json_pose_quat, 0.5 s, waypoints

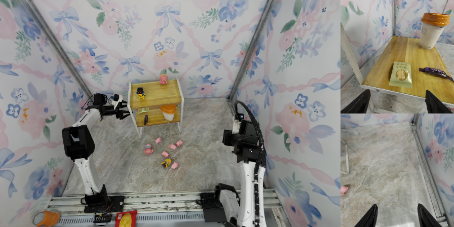R 249 -365 260, 69 -13 -71, -18 -98 0, 55. L 504 198 201, 25 -95 -21, -96 -26 5, 80. Camera -100 -71 892, 62 1 -78, -3 -100 -3
{"right": {"position": [0.249, -0.365, 0.260], "rotation": [0.034, 0.921, -0.082, 0.379], "gripper": 0.055}, "left": {"position": [0.504, 0.198, 0.201], "rotation": [0.396, 0.627, -0.459, 0.488], "gripper": 0.080}}

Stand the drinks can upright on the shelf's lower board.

{"right": {"rotation": [0.035, 0.921, -0.082, 0.378]}, "left": {"position": [0.437, 0.297, 0.252], "rotation": [0.287, 0.812, -0.237, 0.449], "gripper": 0.081}}
